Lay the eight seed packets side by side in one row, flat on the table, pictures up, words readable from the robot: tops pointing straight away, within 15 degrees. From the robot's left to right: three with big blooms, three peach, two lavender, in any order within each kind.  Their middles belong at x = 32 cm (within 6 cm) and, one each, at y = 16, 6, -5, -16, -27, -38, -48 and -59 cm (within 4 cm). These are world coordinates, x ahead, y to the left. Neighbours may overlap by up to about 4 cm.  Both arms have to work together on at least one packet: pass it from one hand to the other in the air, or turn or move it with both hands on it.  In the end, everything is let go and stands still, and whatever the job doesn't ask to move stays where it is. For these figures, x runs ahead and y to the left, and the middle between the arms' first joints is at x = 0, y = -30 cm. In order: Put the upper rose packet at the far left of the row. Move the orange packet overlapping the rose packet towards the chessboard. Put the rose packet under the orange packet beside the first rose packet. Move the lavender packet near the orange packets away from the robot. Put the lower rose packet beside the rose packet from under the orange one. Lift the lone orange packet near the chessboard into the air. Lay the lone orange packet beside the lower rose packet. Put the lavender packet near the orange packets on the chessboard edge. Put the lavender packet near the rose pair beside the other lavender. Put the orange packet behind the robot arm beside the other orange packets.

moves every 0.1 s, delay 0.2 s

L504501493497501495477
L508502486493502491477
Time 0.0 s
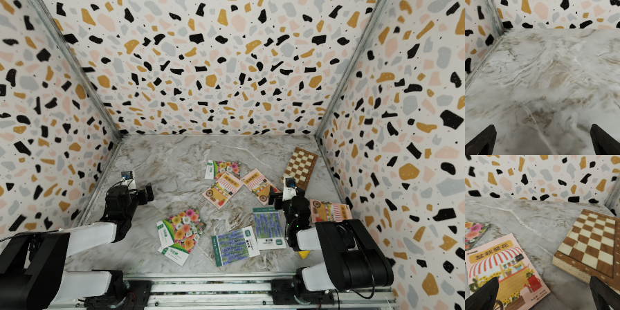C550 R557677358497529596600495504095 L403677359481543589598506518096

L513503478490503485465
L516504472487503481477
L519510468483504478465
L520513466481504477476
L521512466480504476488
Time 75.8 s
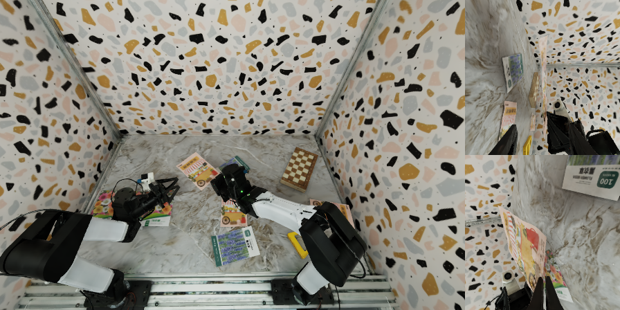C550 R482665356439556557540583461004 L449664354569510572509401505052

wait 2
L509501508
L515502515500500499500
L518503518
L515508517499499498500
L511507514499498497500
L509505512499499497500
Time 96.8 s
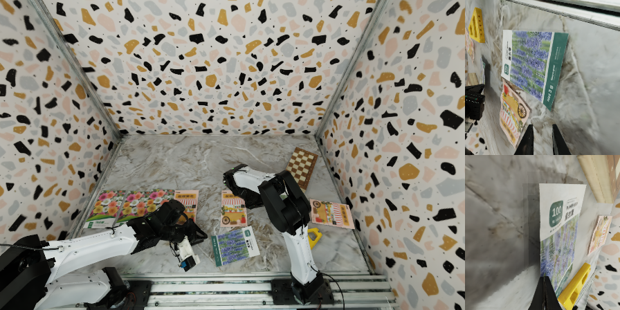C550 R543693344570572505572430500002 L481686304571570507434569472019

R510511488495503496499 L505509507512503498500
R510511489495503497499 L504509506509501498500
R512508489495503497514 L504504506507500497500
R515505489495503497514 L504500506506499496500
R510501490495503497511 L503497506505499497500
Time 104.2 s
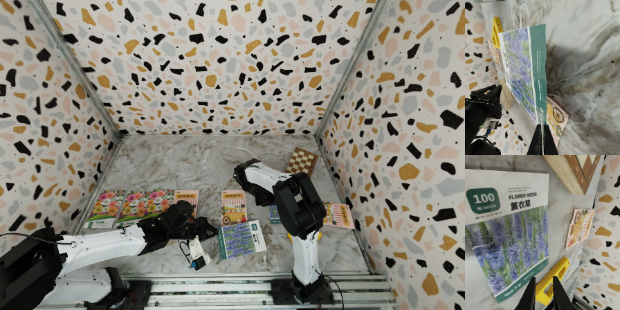C550 R554683342572569500569428502018 L491679309577562515439579491003

L496508500498499505498
L499504502
L500502503
L501501504
L502500503
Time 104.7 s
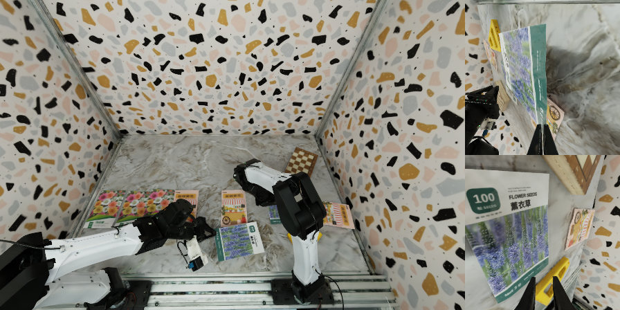C550 R554683342572569500569428502018 L489679307574566513435575488003

L502499502
L501499501
hold
hold
hold
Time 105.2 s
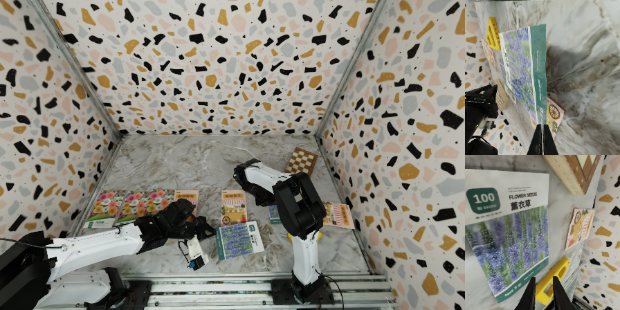C550 R554683342572569500569428502018 L490679308574566514435575488003

R513501498500502502500 L506499502500495500498
R527501497500504504500 L511499504500489500498
R537501497500505505500 L517498508499481500498
R539498501502505507500 L520496513499475499498
R535499503503503507500 L521494518500470498498
R533501503502502507500 L521493520500468498498
R533502503502501506500 L520492521500466498498
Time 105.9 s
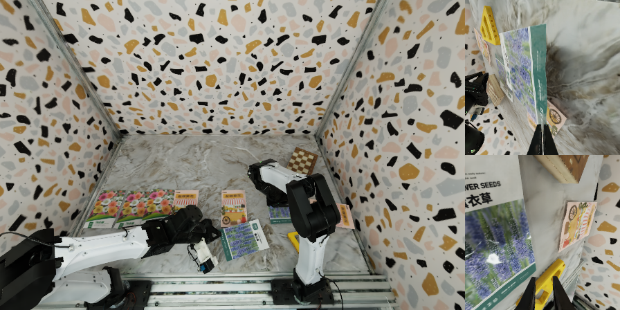C550 R566684339569572493572431497018 L495680307569569522434573479003

R534503504502501506500 L519492522500465498498
R536503504502501506500 L517494521499465498498
R537503505503502507500 L514498519499465499498
R531507505503501506500 L511500518498465500498
R525512506503500505500 L510500517499466500498
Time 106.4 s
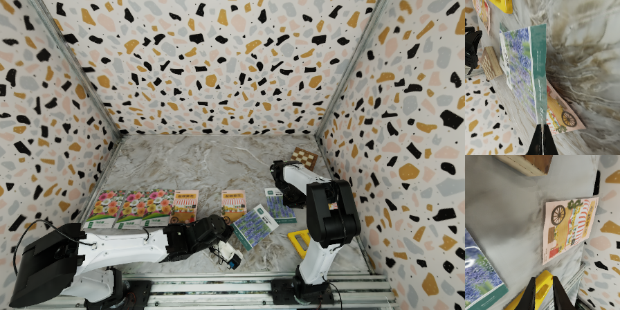C550 R582685338563577488576436491018 L506678312558568544445573459002

R513514507502498504500 L509499516499466501498
R505515508503497503500 L508500515499466501498
R500511509503497502500 L507502514499466502498
R499509507502498501500 L505503514499466502498
R500506507 L503504513499466503499
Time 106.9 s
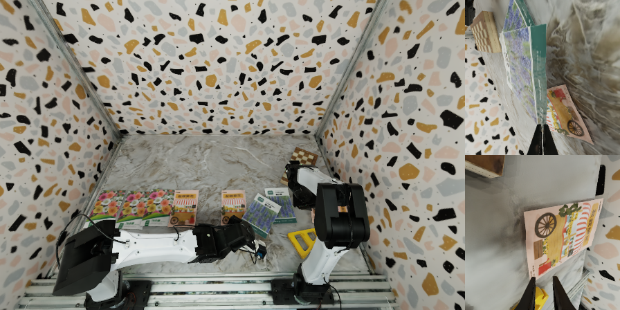C550 R590689337559580487579440489018 L517677316539569560464572441002

R500505506 L501504512499467504499
R500505504 L498508510500469504499
R500505503 L495513508500472505499
R500504503 L489523505501478506499
R500504503 L486530504501484506499
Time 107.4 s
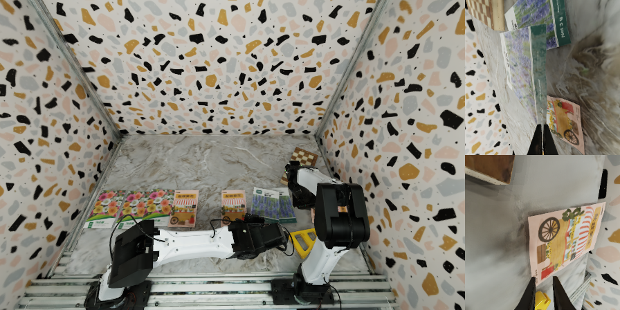C550 R590690338558580489580441488018 L527676321517571569488571430002

R500504502 L483532503501490506499
R500504502 L487530503502493504499
R500502501 L490525503503495502499
L491524504503496502499
L492522503503497502499
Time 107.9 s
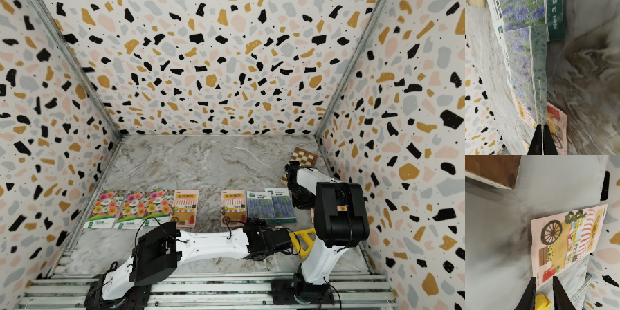C550 R590691339558581489580441489018 L526686321505572569496569428002

L493519503503498502499
L492516503503498502499
L492514503503498503499
L492512503503498503499
L492511503502498503499
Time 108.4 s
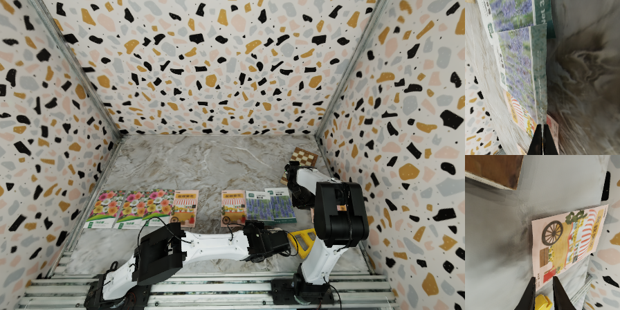C550 R590691339558581489580441489018 L525690322504572569497569428002

L492510503502498503499
L491509502502498503499
L491507505502498503514
L492503507502498503514
L494500503501499502511
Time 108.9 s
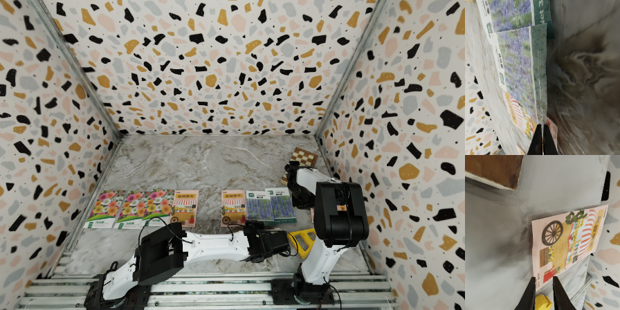C550 R590691339558581489580441489018 L525691322504572570497570428004

L496497498
L496493493
L495490489
L495481487
L495473486
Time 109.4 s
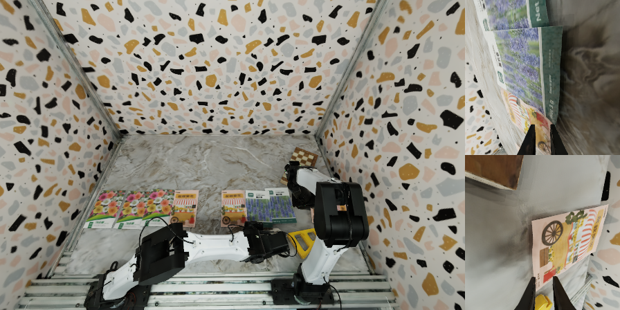C550 R590691339558581489580441489018 L524692321503572570496570429015

L488465495502499500508
L484459503502498498508
L485460507502498497505
L482467509502499498509
L480478512502499499509
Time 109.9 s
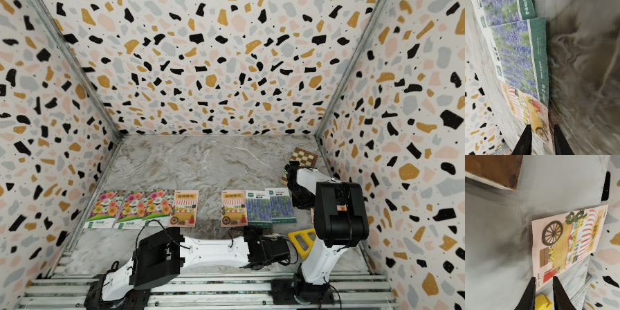C550 R590691339558581489580441489018 L522688317501572569494569428023

L478485512502499500505
L484484512
L490480511502500497500
L493479510502501497500
L492480509502501497509
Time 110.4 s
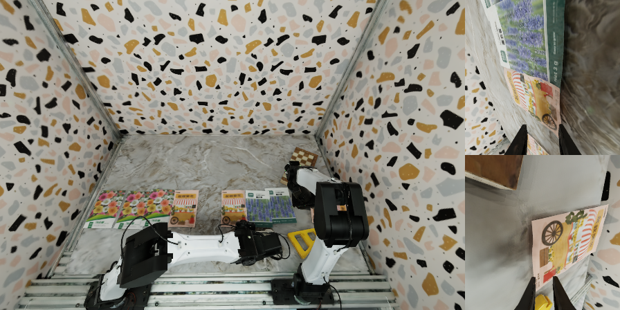C550 R590691339558581489580441489018 L515686319499572569494569428031

L491482509502500497509
L491483508
L494483507501500497500
L497483506501500497500
L498483505501501497500
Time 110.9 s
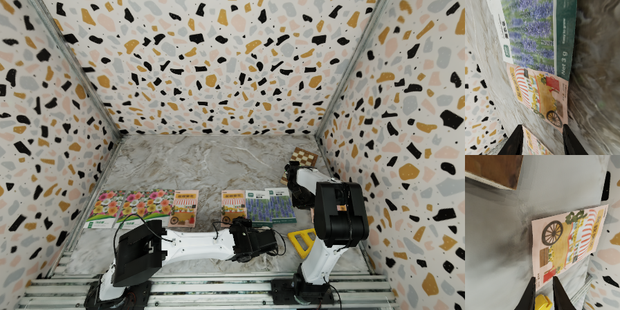C550 R590691339558581489580441489018 L513685321500572570494570429040

L499484504
L498484503
L498484503
L499486503
L499492502
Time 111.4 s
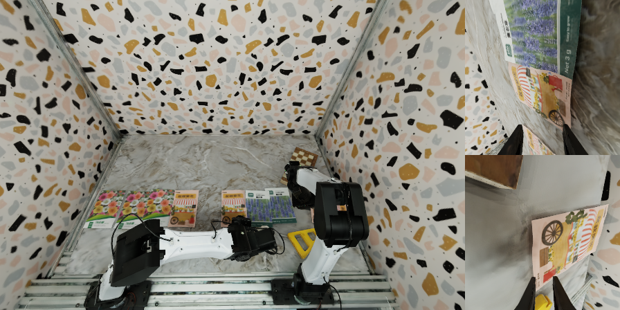C550 R590691339558581489580441489018 L512683322501571570495570429040

hold
L499502499
L500502499
hold
hold
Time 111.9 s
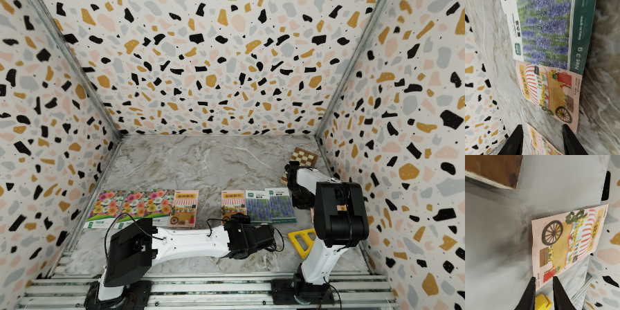C550 R590691339558581489580441489018 L512680323502571571496571430040

hold
R499501502
R497503503500501500500
R496504504501502499500
R495506504
R496509502
R497511501
R497511502
R497512502
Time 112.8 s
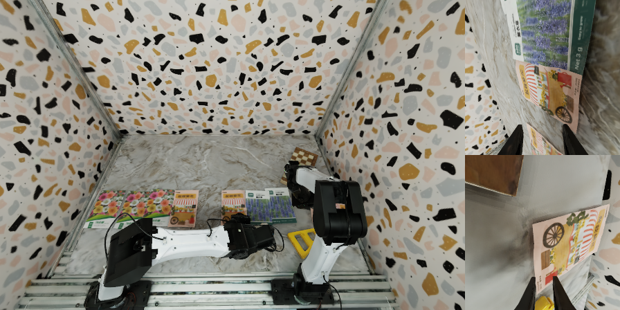C550 R590692339558580488579441487018 L512680323502571571496571429040

R497513502
R497513501
R497515499
R497516498
R497516497
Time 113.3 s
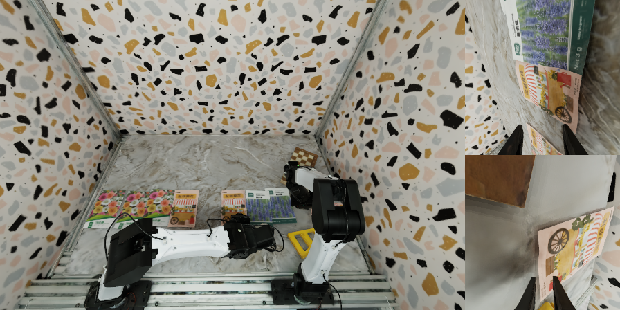C550 R590694340558581488579441486018 L512680323502571571496571429040

R497516498
R497515498
R497517498
R500500500
hold
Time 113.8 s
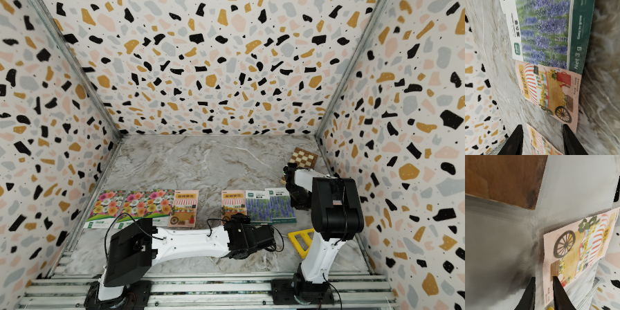C550 R590696340559580488579440486018 L512680323502571571496571429040

hold
R498501501
R503503500
R508504499
R511504499
R513505498
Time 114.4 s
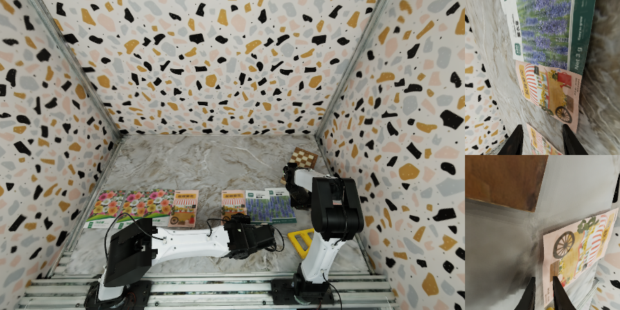C550 R590696340559580489579440486018 L512680323502571571496571429040

R509506498500499500492
R505507498500498500492
R503508497500499500484
R503508498500499500489
R502507497500499500495
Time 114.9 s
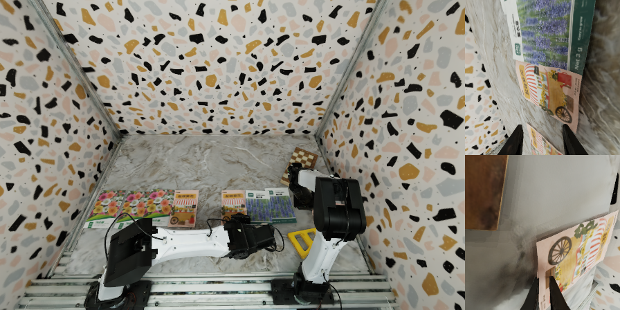C550 R593697341559580489579440486008 L512680323502571571496571429040

R501507496500499500495
R501502496
R500497496
R500481496
R500465497
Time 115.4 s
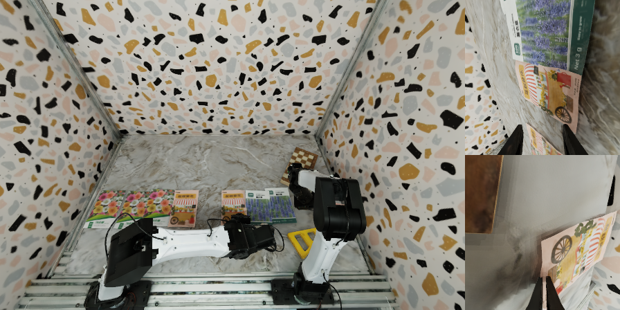C550 R594697341560579489578439487005 L512680323502571571496571429040

R500450498
R501442499
R501459496
R501478492
R500493490496500501497
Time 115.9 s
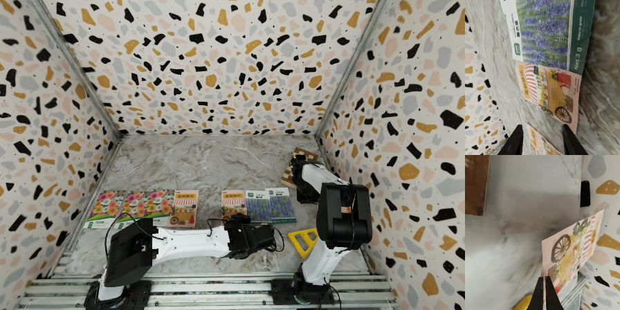C550 R594683342559580492579440485004 L512680323502571571496571429040

R501497493497500501497
R501497496
R501497499
R501497500
R501497501
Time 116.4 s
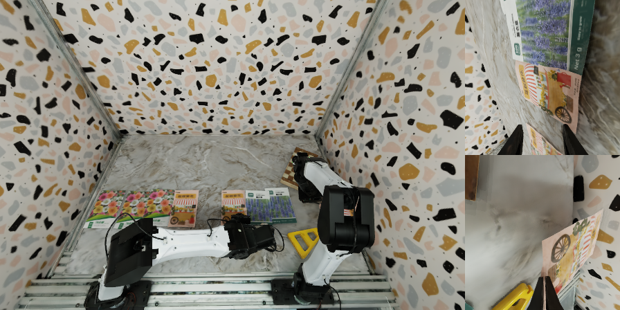C550 R594680340558580488579440487003 L512680323502571571496571429040

R500497501
R500497501
R500498501
hold
hold
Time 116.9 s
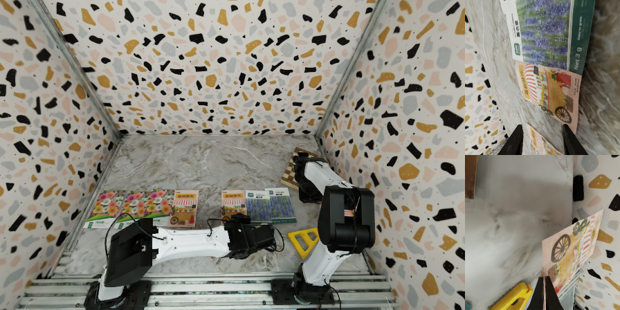C550 R594680340558580489579441487003 L512680323502571571496571429040

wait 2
L487501505498496498500
L473502510495492495500
R487501499500494499497 L460503514493489493500
R474502496501488499497 L454498516492487490500
R462503493501483499497 L461490515493487487500
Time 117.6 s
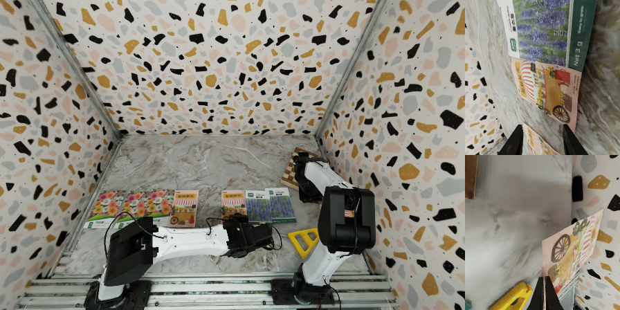C550 R594680340558580489579441487003 L508683324499573568498568427040

R455504491500480498497 L468489512494488486500
R464505494500483498497 L476492508495491488500
R466506494500483498497 L475496507494492489500
R465507493500483497497 L473497508494492490500
R468506493500484497497 L474496508495492490500
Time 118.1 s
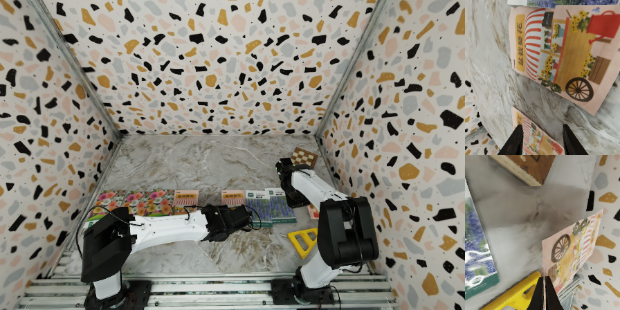C550 R579680338559581504580441503003 L492683330495579561517561423040

R465505493501483497497 L473495509495492490500
R465505492501483496497 L473495508495492489500
R469504492501485496497 L476495507495493490500
R467504493501484496497 L474495508495492490500
R467504493502484496497 L474496508495492490500
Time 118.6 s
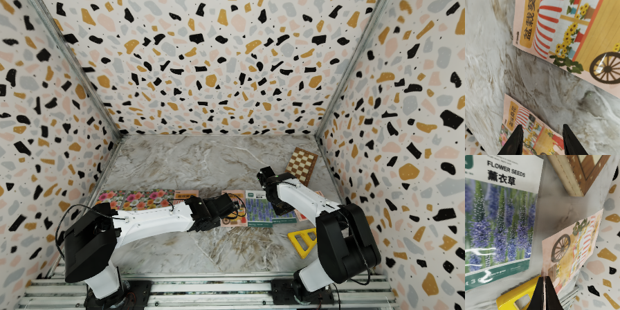C550 R562681335556580520577441524003 L479684335495584554533552421040

R471504493502485496497 L475497506495493491500
R468504492502484496497 L473497507495492491500
R467504493503484496497 L474497507495492490500
R470504493503485496497 L476497506496493491500
R468505493503484496497 L474497506496493491500
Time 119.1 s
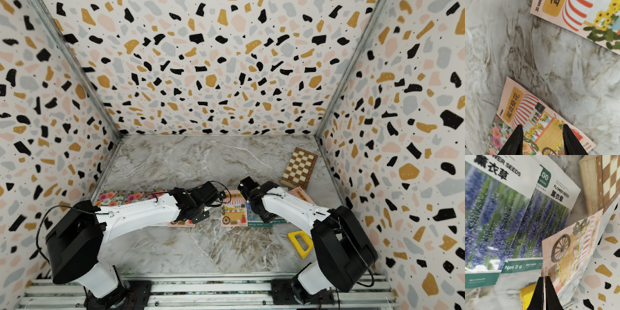C550 R549682333552580531570440539003 L470684339495588547545544422040

R467505493502484495497 L474497506495493490500
R470505494502485495497 L476497506496494491500
R468507494502484495497 L475497506496494491500
R465507496502483495497 L475498505495495491500
R466506497502484495497 L477498504495496492500
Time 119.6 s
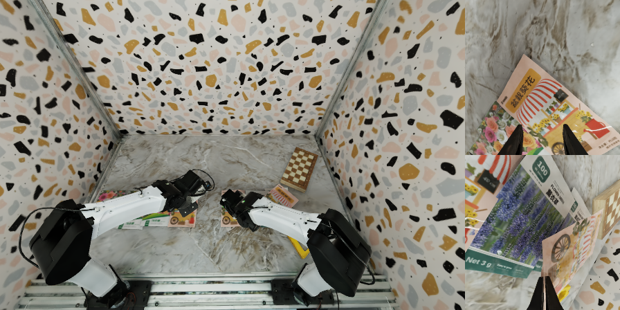C550 R534682329543579544559439552003 L458685343497591541559535427040

R462506498502482495497 L475498505495496492500
R460505499503482496497 L474498504495496492500
R464505499503483496497 L476498503495497493500
R462505498503482496497 L475497503495496492500
R460506498503481495497 L476497503495496492500
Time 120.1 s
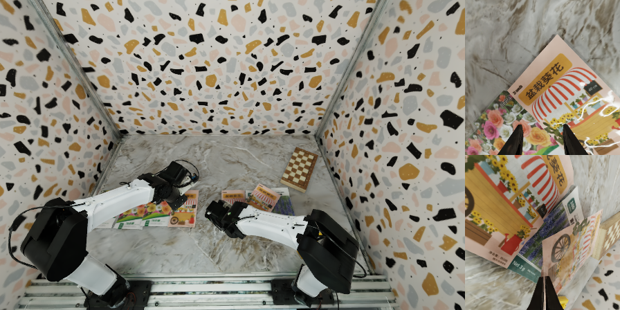C550 R520683326534578553545437564003 L447686348500594534570524433040

R463506498504483496497 L479496503495497492500
R460506497504482496497 L485495502497498494500
R459506497504481496497 L493494502498501495500
R461505498504482496497 L497496501499502496500
R458506497503481497497 L499496500499502496500
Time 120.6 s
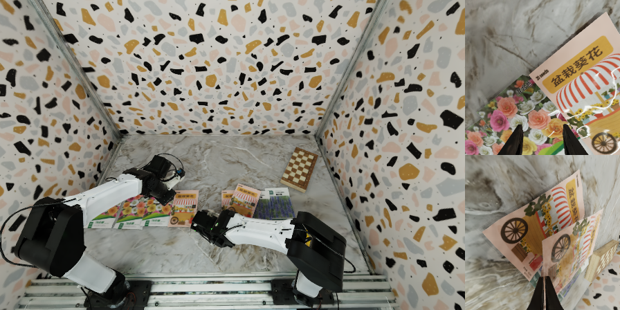C550 R504684324520577561526436572003 L436686350504596528578515440040

R457507497503481496498 L501497499499502497500
R460507497503483497497 L502497499500503498500
R460510496503482497498 L502497499500503498500
R463511496503483497497 L501498499500503499500
R469511496503486498498 L501498500
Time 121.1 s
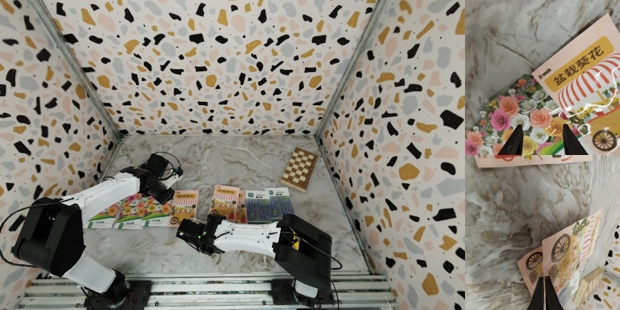C550 R490685322508576565510435575003 L436686350505596528579513440040

R475515497502489498498 L500498500
R481519498502492499498 L500498500
R486522499501495499498 L500498500
R490524498501497499498 L500498501
R494520497 L500498501
